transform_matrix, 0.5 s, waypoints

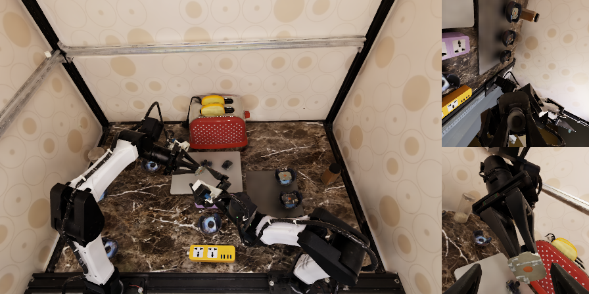R 285 1 234, 75 66 10, 53 -68 50, 76. L 318 20 243, -23 -90 -37, 23 -42 88, 18. Camera -110 -72 903, 61 0 -79, -4 -100 -3
right matrix: -0.397 0.535 0.746 0.285 0.319 -0.682 0.658 0.001 0.861 0.499 0.100 0.234; gripper: 0.076
left matrix: 0.947 0.226 -0.227 0.318 -0.115 -0.423 -0.899 0.020 -0.299 0.878 -0.375 0.243; gripper: 0.018

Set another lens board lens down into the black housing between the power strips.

right matrix: -0.399 0.504 0.766 0.295 0.320 -0.706 0.632 0.000 0.859 0.498 0.121 0.239; gripper: 0.075
left matrix: 0.944 0.231 -0.234 0.318 -0.120 -0.423 -0.898 0.021 -0.306 0.876 -0.372 0.240; gripper: 0.004
